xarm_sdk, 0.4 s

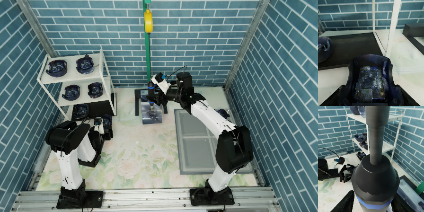R 404 -25 304, 35 89 -28, 93 -37 -1, 56. L 383 260 51, 97 2 -26, 1 -100 -3, 76. Camera -148 -47 896, 62 -2 -78, -2 -100 1
right.set_servo_cartesian([403.6, -24.7, 303.6, -178.7, -73.7, 67.0])
right.set_gripper_position(516)
left.set_servo_cartesian([382.8, 259.6, 50.6, -174.2, -74.8, -5.0])
left.set_gripper_position(701)

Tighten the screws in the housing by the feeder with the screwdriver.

right.set_servo_cartesian([405.9, -25.7, 305.1, -178.5, -74.1, 66.3])
right.set_gripper_position(514)
left.set_servo_cartesian([352.5, 195.9, 66.1, -178.6, -77.2, -22.5])
left.set_gripper_position(592)
